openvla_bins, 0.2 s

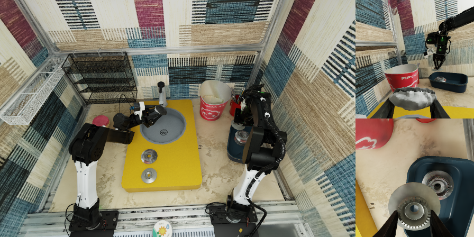R 322 24 881, -2 42 91, 97 23 -9, 42. L -93 -38 840, 93 -37 -7, 29 82 -49, 45. Camera 853, -2 -64 -77

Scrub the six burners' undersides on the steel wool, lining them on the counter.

86 119 121 131 97 133 76 128 128 128 128 128 128 112
